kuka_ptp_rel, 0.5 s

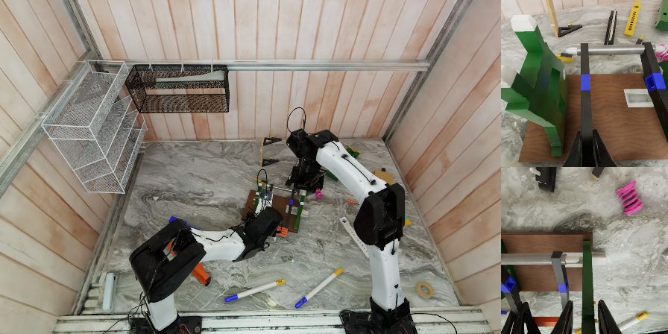R joints 26 125 120 -84 0 42, 382 -122 125, 0 1 -100, -28 -96 -1, 24. L joints -52 102 49 14 -30 -22, 337 6 69, 80 -23 -55, -27 -96 0, 10. Camera -123 71 887, 63 -2 -78, -2 -100 0

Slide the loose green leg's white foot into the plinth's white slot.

R: PTP_REL {A1 -0.19, A2 -0.79, A3 -3.94, A4 5.13, A5 0.40, A6 0.34}
R: GRIP(24.0)
L: GRIP(0.0)
